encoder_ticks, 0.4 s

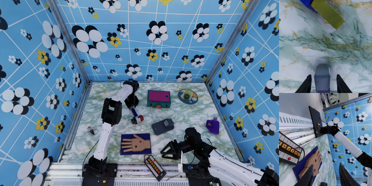R joints 39 45 8 11 -65 -99, 60 -63 141, -26 95 -19, 20 24 95, 44. L joints -20 143 128 -77 3 -45, 439 131 26, -7 -2 -100, 41 -91 -1, 42. Camera -119 67 883, 64 0 -77, 1 -100 0
2494,2559,2137,2170,1314,916,44,1817,3675,3501,1172,2083,1535,42

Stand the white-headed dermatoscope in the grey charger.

2494,2559,2137,2170,1314,916,43,1823,3676,3499,1169,2097,1539,0
